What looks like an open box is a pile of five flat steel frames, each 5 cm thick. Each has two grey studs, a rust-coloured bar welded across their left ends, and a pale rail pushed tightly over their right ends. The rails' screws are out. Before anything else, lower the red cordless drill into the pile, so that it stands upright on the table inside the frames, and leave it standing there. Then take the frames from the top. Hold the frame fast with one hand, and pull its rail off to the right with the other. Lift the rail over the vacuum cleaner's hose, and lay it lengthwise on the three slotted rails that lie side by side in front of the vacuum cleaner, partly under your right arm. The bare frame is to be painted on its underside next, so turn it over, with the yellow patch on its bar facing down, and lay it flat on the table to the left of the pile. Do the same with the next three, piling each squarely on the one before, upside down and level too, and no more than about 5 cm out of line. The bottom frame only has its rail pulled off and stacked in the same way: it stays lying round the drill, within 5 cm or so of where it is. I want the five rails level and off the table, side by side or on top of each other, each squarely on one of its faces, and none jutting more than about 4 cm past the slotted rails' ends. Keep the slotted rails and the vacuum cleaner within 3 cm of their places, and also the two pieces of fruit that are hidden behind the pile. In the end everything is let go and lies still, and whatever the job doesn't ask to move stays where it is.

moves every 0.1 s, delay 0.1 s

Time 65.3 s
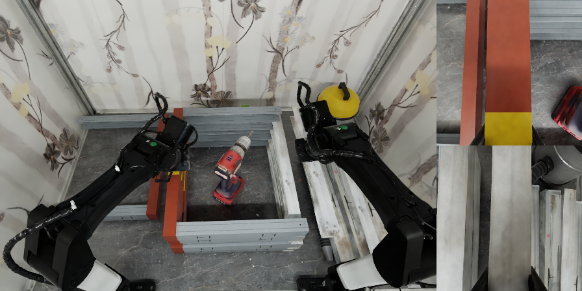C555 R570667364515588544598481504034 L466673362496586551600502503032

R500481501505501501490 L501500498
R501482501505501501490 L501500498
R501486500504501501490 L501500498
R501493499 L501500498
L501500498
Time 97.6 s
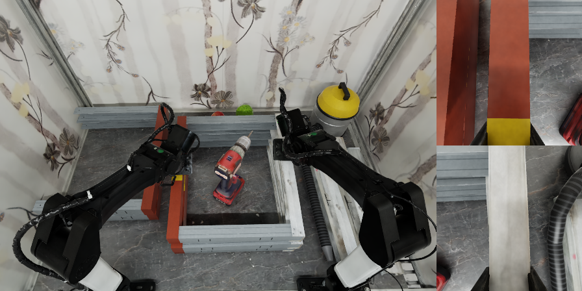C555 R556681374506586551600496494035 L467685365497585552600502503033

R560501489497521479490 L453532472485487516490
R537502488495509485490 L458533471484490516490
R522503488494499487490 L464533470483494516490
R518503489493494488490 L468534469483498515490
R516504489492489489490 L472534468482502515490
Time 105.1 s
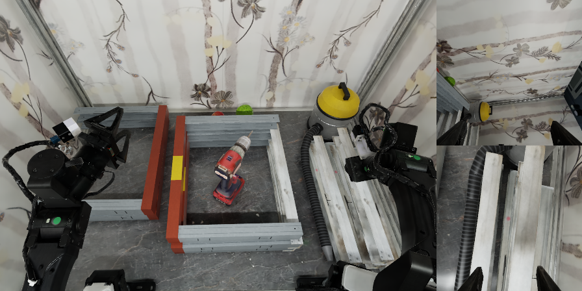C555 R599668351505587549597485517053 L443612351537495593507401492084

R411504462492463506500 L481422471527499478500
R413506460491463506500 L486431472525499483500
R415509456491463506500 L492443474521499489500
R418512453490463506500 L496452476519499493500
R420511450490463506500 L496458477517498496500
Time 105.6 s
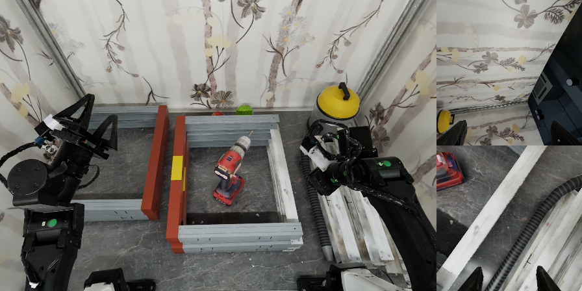C555 R565666341480589541578489562053 L437599349532475591485403479084

R423511448490463506500 L496460478516498498500
R425510446491463505521 L497462478515497499500
R427509446491463505521 L497462479515497499500
R430508448492464504511 L498464481514497500500
R431504451493465505500 L498470486512498500500
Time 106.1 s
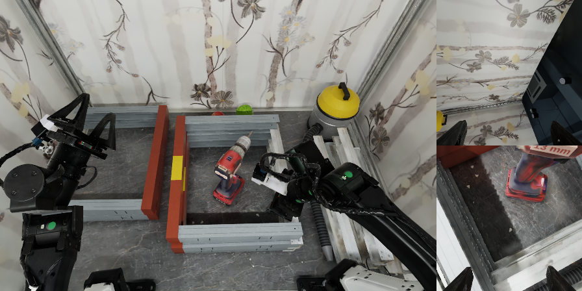C555 R533667324461590520538496593073 L437596346531470590482405474084

R439499458496470506500 L498477491509498500500
R447497464497474506500 L498484494506499500500
R464498474497482505500 L499491497503499500500
R476499481497487504500 L499497499
R488500487496492503500
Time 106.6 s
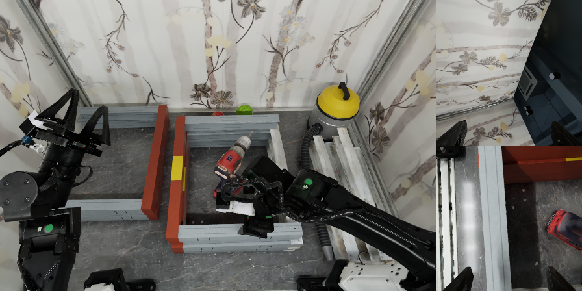C555 R512668311454589504505498600073 L437588343530461587483408465084

R494500489496495502500 L500502501
R496500490496496502500 L500503501
R497501490496496502500 L500502501
R497501489496496502500 L500502501
R497501489496496502500 L500502501
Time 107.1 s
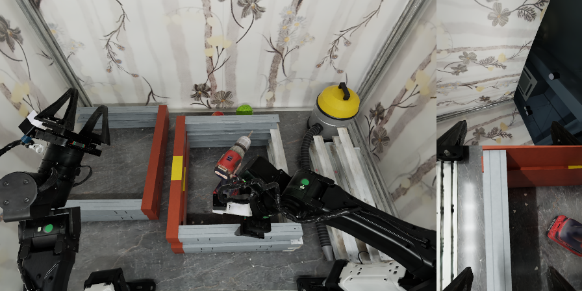C555 R510668311453588503502498600073 L437588343530461587483408465084

R498501490496496501500 L500503501
R500502493497498500500 L501503501
R501502496 L501503501
R502503497 L501503501
R502503498 L501502501
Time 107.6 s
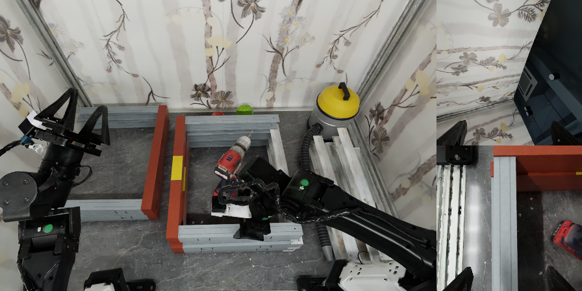C555 R509667309451587499499501600073 L436588343529461587483408465084

R503503499
R503503499
R502503499
R502502500
R501502500
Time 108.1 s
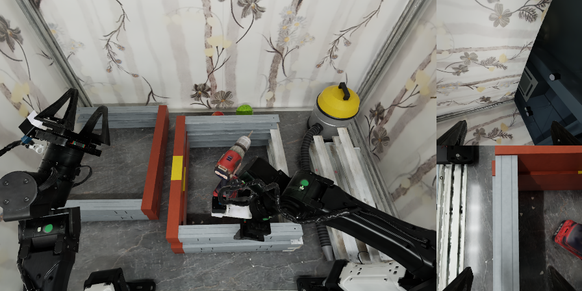C555 R509667308452588498499501600073 L436589343529462588483408465084

R501502500
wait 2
R498507500
R496514499
R490526498
R484533500501500501500
R479535503
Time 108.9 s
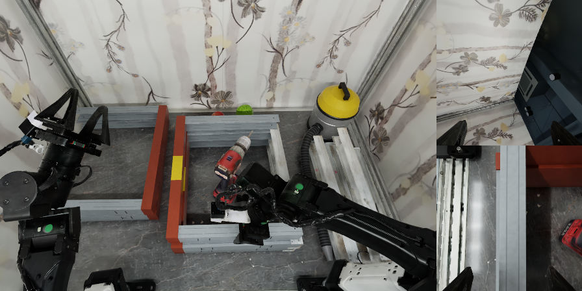C555 R509673306454589496497504600073 L436589343529462588483408465084

R476534507503502503500
R476525509504502504500
R479518509505503504500
R483509509505503505500
R488504508504503504500
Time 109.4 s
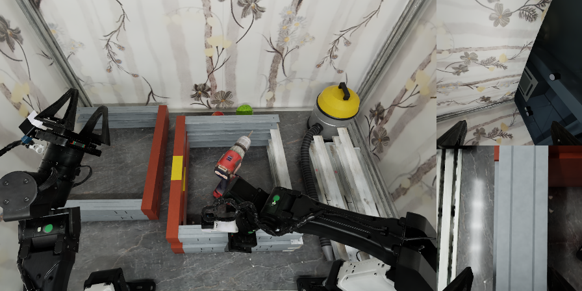C555 R503686305455589494496505600073 L436589343529462588483408465084

R492501508503502503500
R495500507503502502500
R497500506502502501460
R497500506502502501460
R498500505502502501460
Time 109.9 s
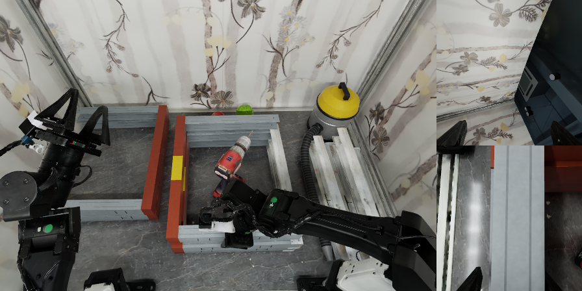C555 R501687306453588496497503600044 L436589343529462588483408465084

R498500504502501501466
R499500504502501501467
R499500504502501501467
R499500504502501501467
R499500504
R499500503
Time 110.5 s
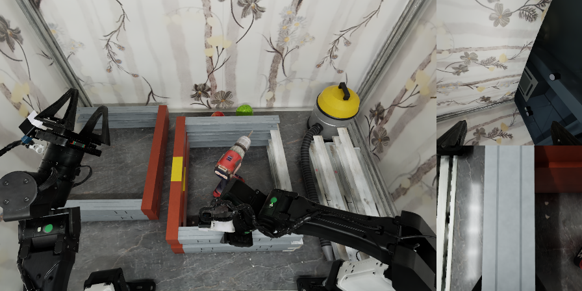C555 R501687306453588496498503600034 L436589343529462588483408465084

R499498503
R499497503
R499488503
R499480504503500501490
R497463507506500502490
R495446509509500504490
R490432510511499510490
R487423510513498515490
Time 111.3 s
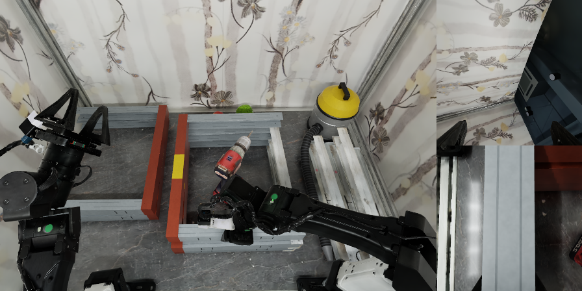C555 R501682307454589498499502600034 L436589343529462588483408465084

R488422506511497522490
R489423502509497526490
R488424499507496531490
R485421498506495536490
R483420498506494539490
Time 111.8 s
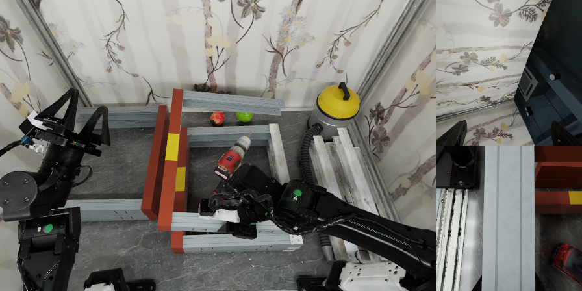C555 R499663307438578502499497600034 L436589343529462588483408465084

R485420496507493540490
R487421494507492541490
R489419493508491542490
R492418493510490543490 L502500499
R495416492512489544490 L504500498500502500500
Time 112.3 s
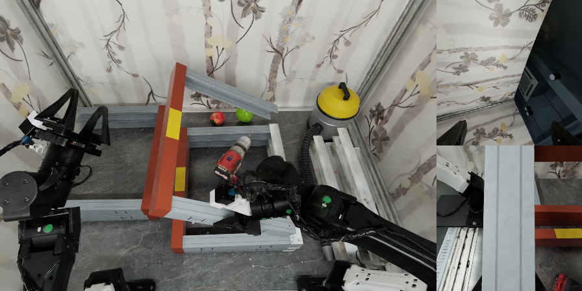C555 R497647306414551500499499600034 L436589343529462588483408465084

R500418490514488544490 L517500493500507500500
R504419488516487543490 L529499488500513500500
R509423487518487542490 L550498479500522500500
R512426485519487541490 L562498474499527499500
R514432485520489536490 L564499473498528499500
